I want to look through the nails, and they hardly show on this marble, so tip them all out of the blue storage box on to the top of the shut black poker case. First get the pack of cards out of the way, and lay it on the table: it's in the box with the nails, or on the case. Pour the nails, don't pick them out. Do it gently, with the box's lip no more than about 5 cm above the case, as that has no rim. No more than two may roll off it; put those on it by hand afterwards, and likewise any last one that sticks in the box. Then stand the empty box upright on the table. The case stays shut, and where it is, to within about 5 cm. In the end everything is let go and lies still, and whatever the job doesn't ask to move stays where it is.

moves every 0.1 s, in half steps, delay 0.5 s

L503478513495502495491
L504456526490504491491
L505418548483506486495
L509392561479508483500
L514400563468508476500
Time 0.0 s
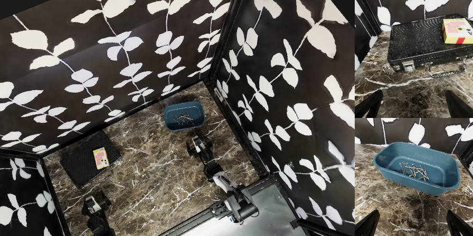C576 R532834308462543582588489547094 L393836229453541578587511547095

L523424554460508470500
L528456556452508469500
L530482564448508468500
L533520563447506470500
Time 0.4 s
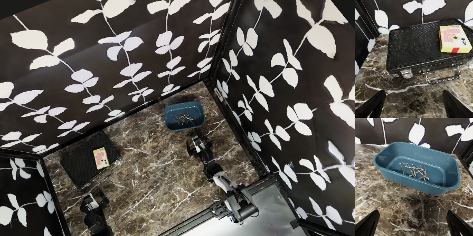C576 R532834308462543582588489547094 L393827235456544578589510545086

L530540558451504472500
L528548547456502476500
L522556546462502479500
L518558545465502482500
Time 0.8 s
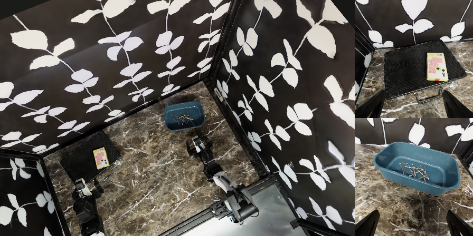C576 R532834308462543582588489547094 L394805251464554576592507538086

L517558543471502485500
L515546526476502488500
L513542515479502491500
L511536513483502492500
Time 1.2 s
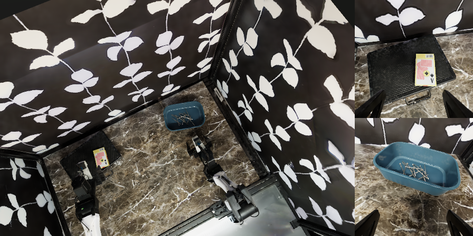C576 R532834308462543582588489547094 L397807264474571565594503533086

L508532518485502493500
L511534517487502493500
L509530512487500493500
L508526508489500495500
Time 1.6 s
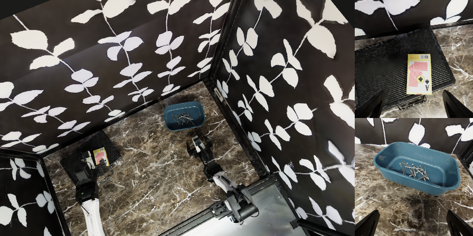C576 R532834308462543582588489547094 L399814272480580556595501531086

L508520510491500496500
L508520508493500496500
L508522510491500496500
L506522508491500496500
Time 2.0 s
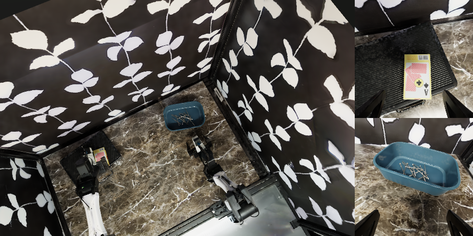C576 R532834308462543582588489547094 L399819275483584552595501530086

L505516505493500496500
L506514499495500497500
L505508497
L504508499
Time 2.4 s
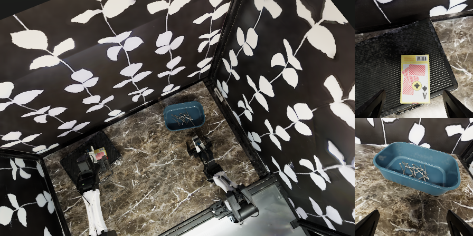C576 R532834308462543582588489547094 L400821277484586549595501530086

L504508499
L504508499
L504506499
L502506500
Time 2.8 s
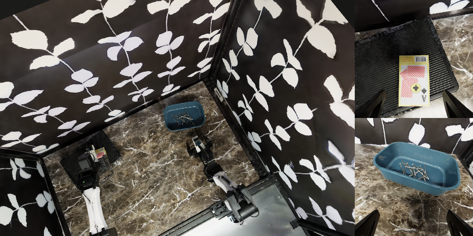C576 R532834308462543582588489547094 L400823278485587548595500530086

L502504502
hold
hold
hold
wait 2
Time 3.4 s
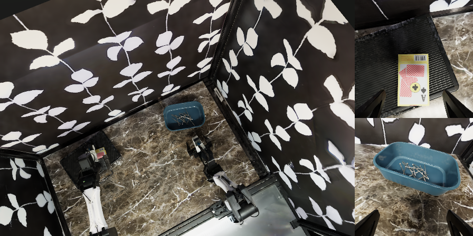C576 R532834308462543582588489547094 L401823278485587546595500530086

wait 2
L499520506
L497536512
L497540512
L498550510
L498550508
L498544508
L498538508
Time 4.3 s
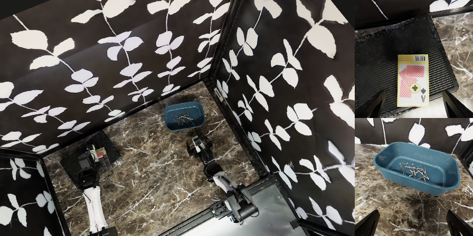C576 R532834308462543582588489547094 L400824278485587547595500530086

L499534506
L499532506
L499532506
L499534504
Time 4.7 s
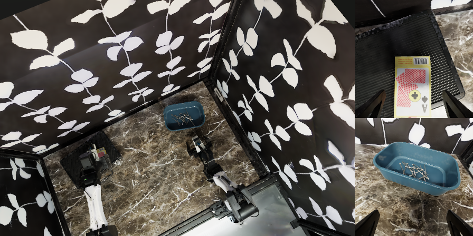C576 R532834308462543582588489547094 L400829280485587546595500530086

L500532502
L500526500
L500520500
L500518498
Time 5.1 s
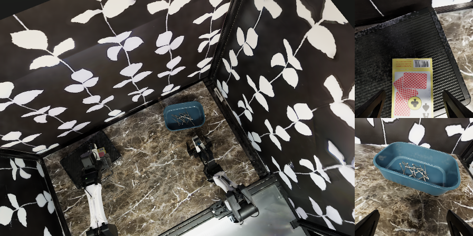C576 R532834308462543582588489547094 L400832281485587547595500530086

L500518498
L500518498
L500514498
L500508500
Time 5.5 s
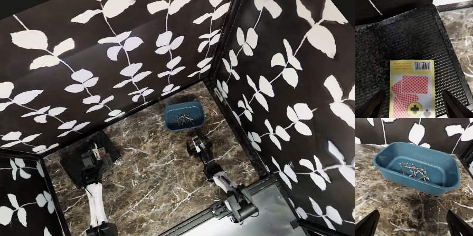C576 R532834308462543582588489547094 L400834281485587547595500530086

L500504500
hold
hold
hold
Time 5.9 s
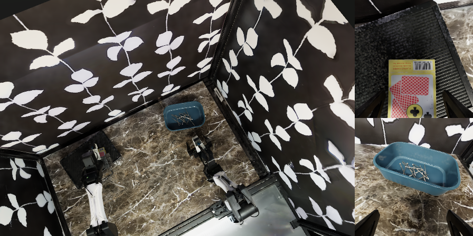C576 R532834308462543582588489547094 L400835281485587547595500530086

L500502498498500500470
L500502498500500500470
L500500498500500500484
L500500498500500500491
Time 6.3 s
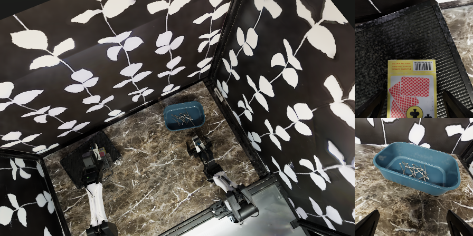C576 R532834308462543582588489547094 L400836281485587547595500530086

L500500498500500500490
L500500498498500500490
L500486498
L500472498
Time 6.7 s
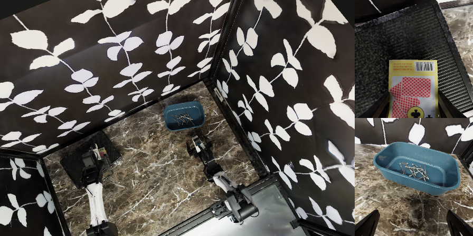C576 R532834308462543582588489547094 L400836281485587547595500530066

L500442498
L500414500
L499420504
L500440500
L503474495
L503484495
L502480500
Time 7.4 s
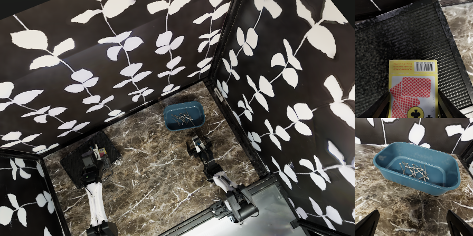C576 R532834308462543582588489547094 L400834281486588545595500530066

L499478504
L499476506506500501490
L498478508506500501490
L499486506
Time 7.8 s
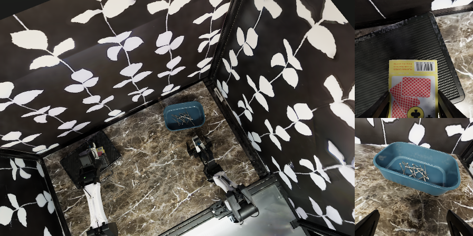C576 R532834308462543582588489547094 L400828281486588545595500530066

L499488504
L500494502
hold
hold
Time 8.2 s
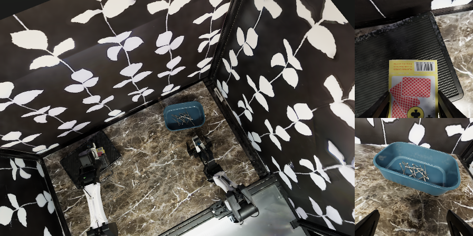C576 R532834308462543582588489547094 L400827281486588545595500530066

R500500500500500500460 L506498473
R500500500500500500460 L512498445
R504494511496502501467 L517496418
R507490522489504502487 L512468419510500502490
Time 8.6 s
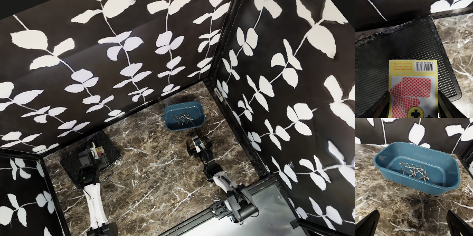C576 R532834308462543582588489547094 L400826281485588546595500530066

R509484531485506503493 L510452430519500506490
R508482528489506504500 L499454459519500506490
R511484531483506504500 L498468452515500505490
R514486536476508505500 L498480444511500505490
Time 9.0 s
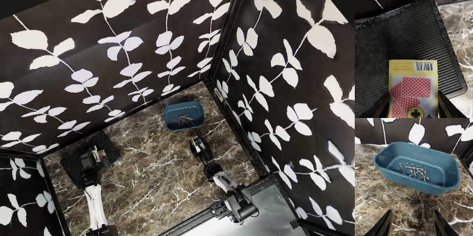C576 R533834308462543582588489547052 L402831275487591541595500530066

R518478549472510506500 L506490417507500504490
R512488536474508504500 L504482439507502504490
R514508530469506503500 L503476443509502504490
R518524529463508502500 L504480439511502505490
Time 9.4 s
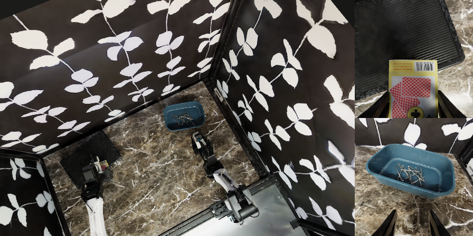C576 R534832312464546581589491544043 L406828262487589543595500530066

R521518542462510504500 L509490416508502502490
R518510531470508504500 L507492434506502501490
R516512530470508505500 L505496442507502504490
R517520533466508505500 L508506438507504504490
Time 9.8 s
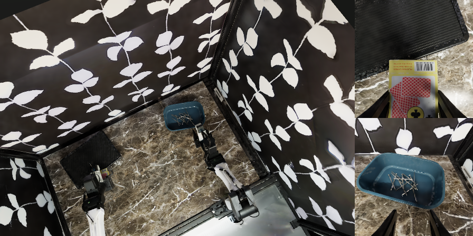C576 R536825321467551580591496540043 L408828251486589543595500531066

R520520546464510506500 L513518417
R518516531470508504500 L507508440
R517518526470508505500 L501526467505502503490
R516520528466508505500 L499552485506504501490
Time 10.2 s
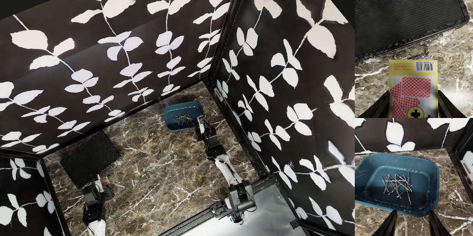C576 R539825328471560574593502536043 L409827240486589544595500531066

R519518541466510507500 L500578482
R519518527470510504500 L499564485
R517520514472508504500 L494552499505502503490
R513522507472506504500 L492544506507502504490
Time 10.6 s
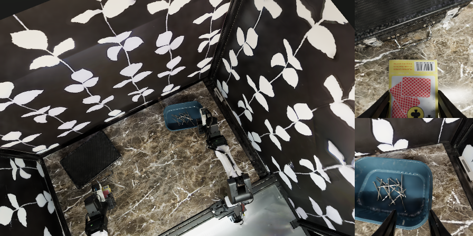C576 R542825336473568568595507531043 L411829229486588544595500531066

R511520513474506504500 L495548503505502503490
R511518513478506505500 L496546499
R511516507481506504500 L496540499
R508516502483504504500 L496532499
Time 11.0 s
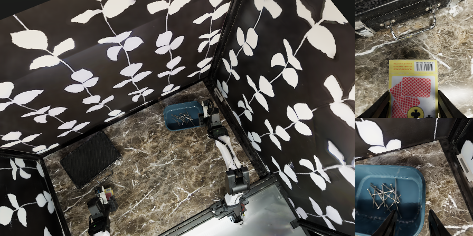C576 R544825344475575562596511525043 L412839226486589544595499531066

R506514501483504502500 L497530497
R507514504485504503500 L497530493
R507514506485504503500 L497532493
R507514504485504503500 L500532492
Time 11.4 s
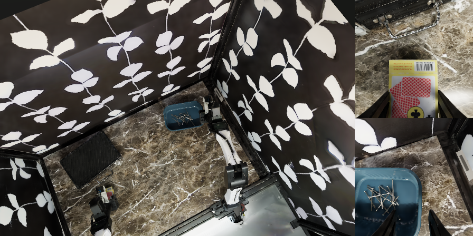C576 R546826348476579557597514522043 L412845227486588545595500531066

R506514501487504503500 L500526492
R505512497489504504500 L500520490
R504512493491502504500 L498516489
R503512495493502505500 L500516490
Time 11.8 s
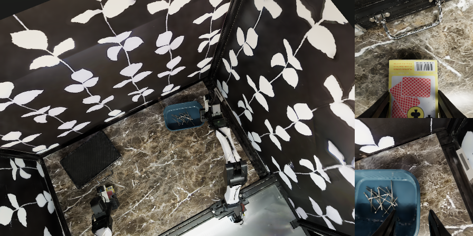C576 R546826349477581554597515520043 L412848228485587547595500531066

R503510497493502503500 L501516488
R503510497493502503500 L501516488
R503510497493502503500 L501514488
R502508498 L499508494
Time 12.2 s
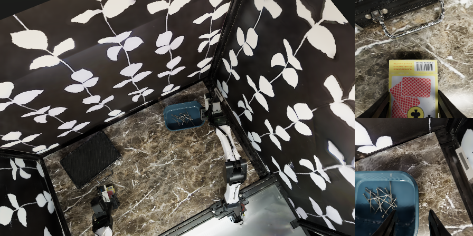C576 R547827350477583552597515518043 L412849228485587547595500531066

hold
hold
R498496502
hold
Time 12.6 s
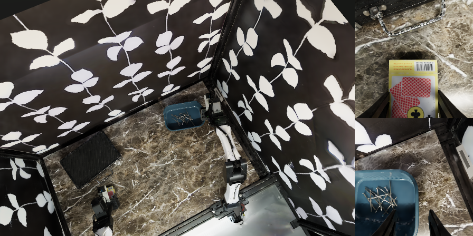C576 R547827350477583550597517517043 L412851227485587546595500530066

hold
hold
hold
R496526499 L500500500500500500514
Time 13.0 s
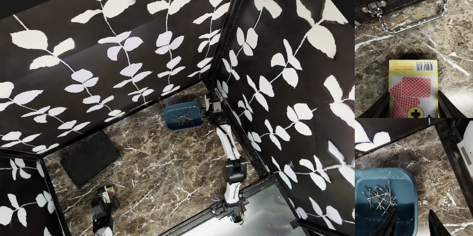C576 R547828349476584549597518516043 L412851227485587547595500530066

R494550499 L500500500500500500514
R488580497 L500474500500500500511
R487600495 L500448498
R486584497 L500438498
